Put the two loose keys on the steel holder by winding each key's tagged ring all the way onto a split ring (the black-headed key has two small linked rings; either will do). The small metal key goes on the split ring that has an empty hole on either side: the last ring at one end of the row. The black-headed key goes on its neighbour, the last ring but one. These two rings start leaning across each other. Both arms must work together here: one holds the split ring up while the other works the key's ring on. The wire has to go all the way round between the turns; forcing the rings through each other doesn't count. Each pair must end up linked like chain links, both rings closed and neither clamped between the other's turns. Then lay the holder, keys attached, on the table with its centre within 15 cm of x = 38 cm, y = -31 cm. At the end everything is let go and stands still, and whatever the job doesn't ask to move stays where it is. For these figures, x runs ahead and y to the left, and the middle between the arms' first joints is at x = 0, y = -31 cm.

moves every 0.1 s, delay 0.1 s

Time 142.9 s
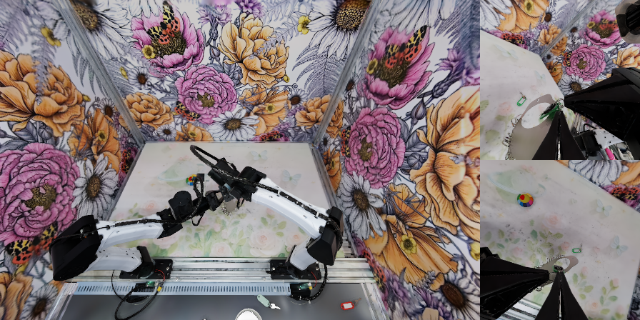C550 R491660349488584553589486544002 L486664347584508554541425448002

R501503495496500500500 L498510501498499503499
R501503495496500500500 L498510501498499503499
R501503495496500500500 L498510501498499503499
R501503495496500500500 L498510501498499503499
R501503495496500500500 L498510501498499503499
R501503496496500500500 L498509501498499503499
R501503496496500500500 L498509501498499503499
R501502496497500500500 L498509501498499503499
R501502496497500500500 L498509501498499503499
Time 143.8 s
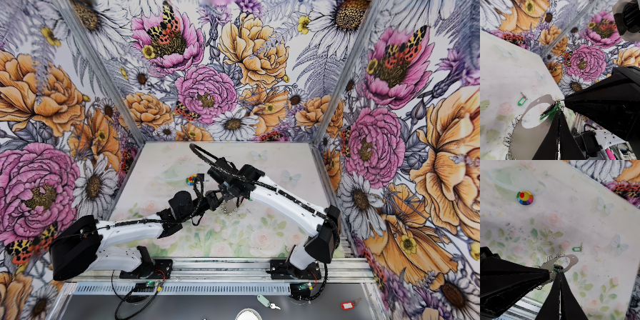C550 R491661349488585551589486544002 L486664347583509554541425449002

R501502496497500500500 L498509501499499503499
R501502497 L499507499
R501502497 L499506499
R501502497 L499507499
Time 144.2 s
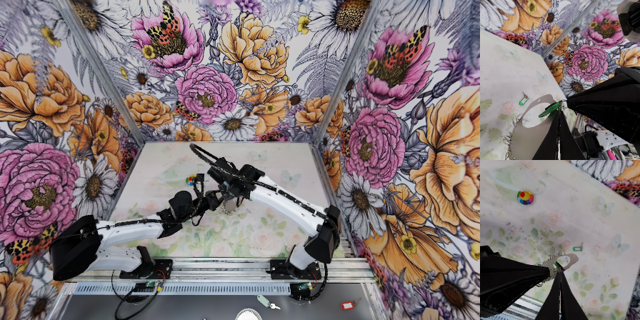C550 R491661349488585551589487544002 L485665347583510555543425449002

R501502497 L499506499
R501502497 L499507499
R501502497 L499507499
R501502497 L499506499
